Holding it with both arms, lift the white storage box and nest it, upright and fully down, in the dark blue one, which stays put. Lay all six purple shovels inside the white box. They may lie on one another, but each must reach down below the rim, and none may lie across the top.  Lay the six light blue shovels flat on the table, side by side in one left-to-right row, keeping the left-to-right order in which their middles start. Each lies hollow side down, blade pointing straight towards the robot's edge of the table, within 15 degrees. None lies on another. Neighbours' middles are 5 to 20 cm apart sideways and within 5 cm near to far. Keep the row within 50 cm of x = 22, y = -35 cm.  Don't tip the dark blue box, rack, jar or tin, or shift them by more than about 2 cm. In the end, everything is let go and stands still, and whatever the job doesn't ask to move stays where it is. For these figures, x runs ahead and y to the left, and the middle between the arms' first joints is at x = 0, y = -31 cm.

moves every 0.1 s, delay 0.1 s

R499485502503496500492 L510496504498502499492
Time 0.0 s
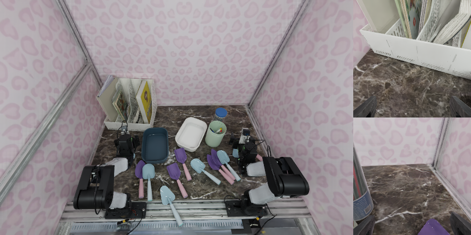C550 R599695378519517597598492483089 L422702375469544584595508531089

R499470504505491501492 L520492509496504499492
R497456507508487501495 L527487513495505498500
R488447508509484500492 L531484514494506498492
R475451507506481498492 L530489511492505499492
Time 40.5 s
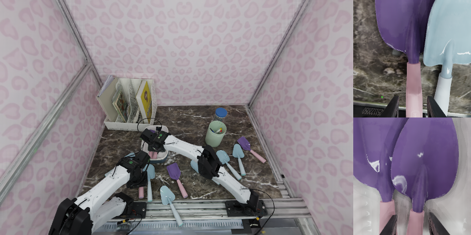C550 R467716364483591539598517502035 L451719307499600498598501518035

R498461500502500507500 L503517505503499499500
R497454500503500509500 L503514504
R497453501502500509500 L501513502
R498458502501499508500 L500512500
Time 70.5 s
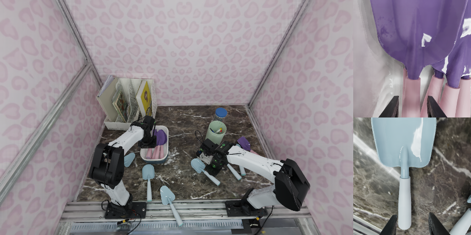C550 R549713324500600500568500573035 L459710361504599514600495503035

R490528501500504500500 L499466499
R495532501 L500455502
R496533501 L499452500
R495526502 L501463494497496498500
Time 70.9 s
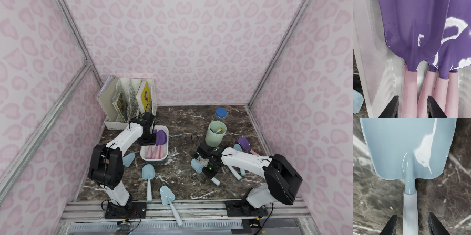C550 R548721323501600499570500571035 L460700363505599516600494503035

R494520503 L502475489492493495500
R494512503 L504484486489490493500
R495509502 L507488486487488492500
R497506500500500501466 L509492487487487491500
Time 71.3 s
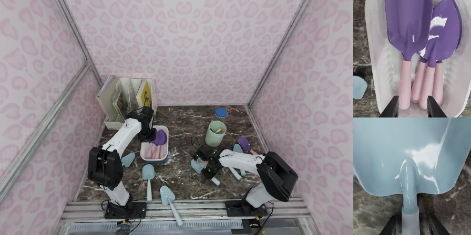C550 R547725324500600500571500571035 L462691362510599512599489508035

R498505499499500500466 L509496487486486491500
R498504497498499500481 L510498486485486491500
R498502497498499500481 L510497487485485491500
R498489497498500500481 L512496488486485490505
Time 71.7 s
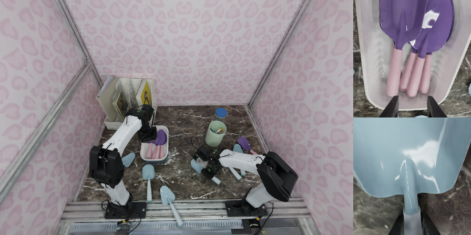C550 R547725324501600501571499571020 L465690359517598504596482521035

R499476497 L512496488486485490505
R489468504503498508490 L513496489486485490500
R480464511508496516490 L513496490486485490500
R473467517511495521490 L514496491486486490500
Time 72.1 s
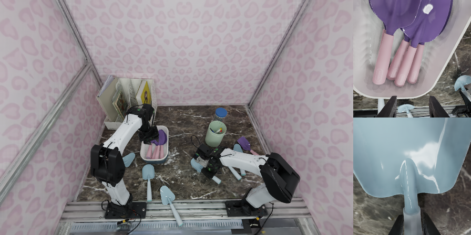C550 R546720325496600503570501571020 L470688356526596497591476534040

R469473520512493523490 L514495491485486490500
R467479523513493524490 L515494491485486490505
R465481523514492524490 L515493491485485490505
R463480525515492525490 L515493491485485490500
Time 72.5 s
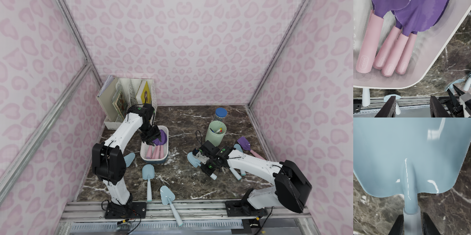C550 R538714329475596513566507575020 L474686354536593491584472547044

R460477527516492527490 L516492492485485490500
R459475528517492528490 L516491494485486490500
R459472528518492528490 L516490494484486490500
R459467528520492529490 L516489495484486490500
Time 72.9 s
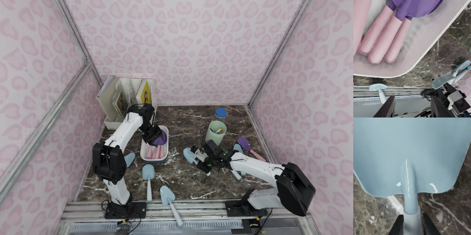C550 R530712335455587521560512579020 L479683353546588487575470559044

R459463529520492529490 L516489495484486490500
R462459528521492530490 L516488495483486491500
R463456527522492530490 L516487496483486491500
R466454524522492530490 L516487497483487490500
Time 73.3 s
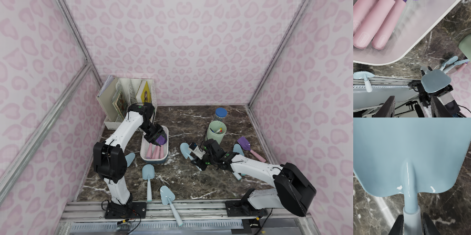C550 R521707341435570529553514584020 L483680353555582484564471571044

R468452521521492529490 L516487496483487490500
R471449520521492529490 L517486497483487490500
R474448518521492529490 L516485498483487490500
R478445516521492529490 L516484499482487490500
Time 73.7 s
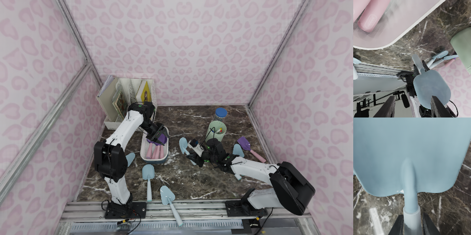C550 R514698345419548534544512589020 L487676353564575483553474581044

R481442513521493530490 L516485499482487490500
R483437511521492530490 L517485500481487490500
R486435509521492530490 L517486501481487490500
R489433508521492530490 L517486503482488490500
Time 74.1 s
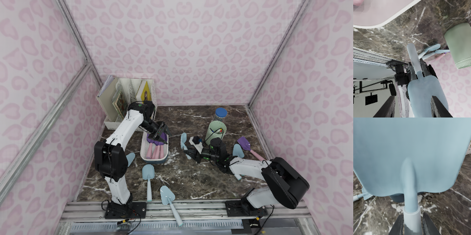C550 R510688349409523534537509592020 L491672353572567482541481589044

R492433505521492529490 L518487504483488490500
R495446501517494522490 L515490503486491492500
R496448500516494521490 L515492503487493492500
R497451500515495520490 L514494502487494493500
